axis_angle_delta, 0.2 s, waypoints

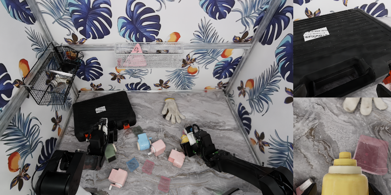R 299 -178 53, 65 26 -72, 37 -93 0, 66. L 387 276 85, 93 0 -36, -2 -100 -7, 92. Camera -96 56 872, 67 -1 -74, -2 -100 0

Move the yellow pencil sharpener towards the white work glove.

right position: -0.2 -0.1 -0.5; rotation: -0.73 0.36 0.58 0.6; gripper: 6.5
